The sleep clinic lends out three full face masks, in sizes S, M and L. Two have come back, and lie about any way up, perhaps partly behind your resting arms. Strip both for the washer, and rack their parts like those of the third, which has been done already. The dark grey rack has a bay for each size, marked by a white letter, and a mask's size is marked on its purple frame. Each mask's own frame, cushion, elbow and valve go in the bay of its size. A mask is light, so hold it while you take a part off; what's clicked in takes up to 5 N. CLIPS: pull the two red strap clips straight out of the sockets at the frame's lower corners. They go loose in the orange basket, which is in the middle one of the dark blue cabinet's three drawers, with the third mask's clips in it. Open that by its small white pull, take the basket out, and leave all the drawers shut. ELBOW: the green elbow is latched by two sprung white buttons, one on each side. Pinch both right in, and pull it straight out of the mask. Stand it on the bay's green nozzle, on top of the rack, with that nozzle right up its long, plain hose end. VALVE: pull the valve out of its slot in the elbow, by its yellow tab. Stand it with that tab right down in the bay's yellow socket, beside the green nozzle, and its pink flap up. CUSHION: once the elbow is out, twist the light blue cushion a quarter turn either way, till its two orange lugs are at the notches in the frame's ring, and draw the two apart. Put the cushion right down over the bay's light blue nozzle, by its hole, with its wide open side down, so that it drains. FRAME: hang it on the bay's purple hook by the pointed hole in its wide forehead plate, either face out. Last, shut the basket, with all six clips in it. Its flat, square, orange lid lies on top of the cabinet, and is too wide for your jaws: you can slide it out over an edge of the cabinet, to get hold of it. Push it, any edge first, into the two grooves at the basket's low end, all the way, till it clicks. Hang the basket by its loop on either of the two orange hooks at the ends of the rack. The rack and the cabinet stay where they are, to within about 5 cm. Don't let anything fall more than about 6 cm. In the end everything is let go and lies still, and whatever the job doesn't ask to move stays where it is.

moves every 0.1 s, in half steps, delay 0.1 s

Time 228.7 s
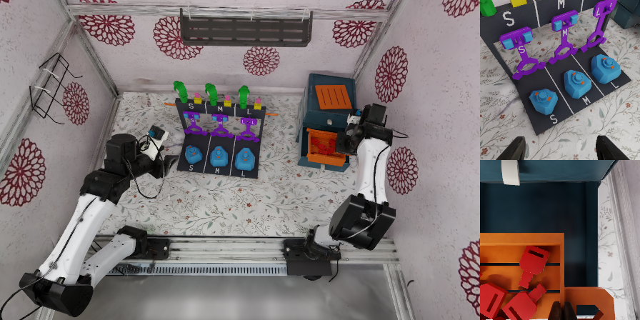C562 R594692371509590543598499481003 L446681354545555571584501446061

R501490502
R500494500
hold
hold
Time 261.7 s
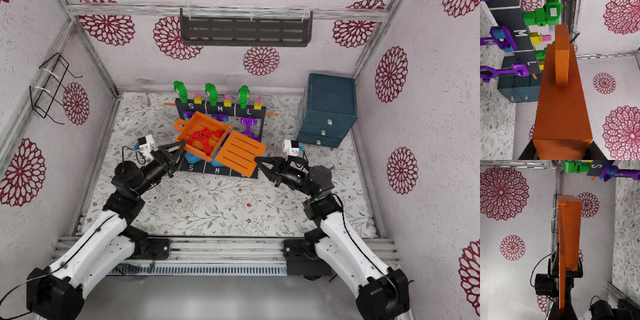C562 R514669343411497545498600503003 L460670355564500577503400497036

L512504493
L511502494
L514502492499498498490
L517502490499500498490
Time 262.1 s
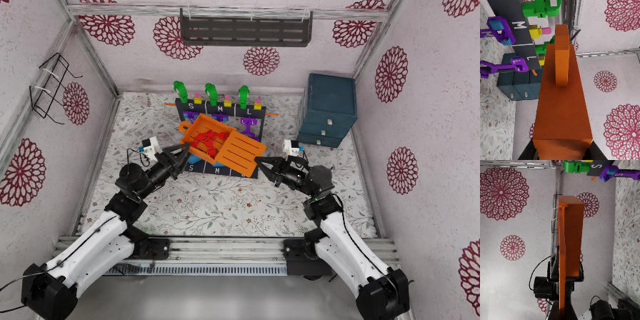C562 R514669343411497545498600503003 L463670354564500576504400497036

L510502493
hold
hold
hold
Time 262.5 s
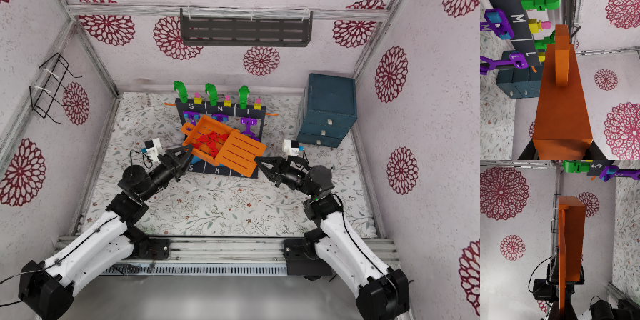C562 R514669343411497545498600503003 L465670353565500576504400497036

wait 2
R501502504499500496498
R502506509497498492498
R502502509500498493498
R501496504501498494498
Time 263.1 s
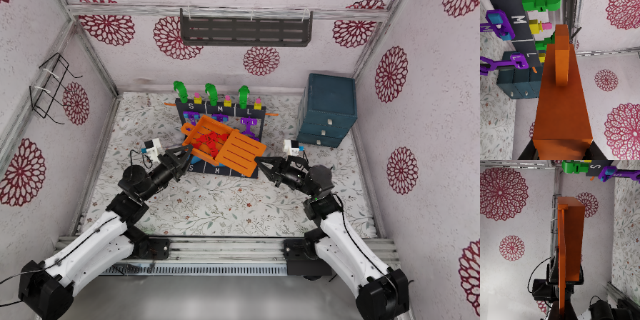C562 R514669343411498545499600502003 L465670353564501576504400497036

R494492505505496496498
R486490508
R482482513506496501498
R480468517510498503498
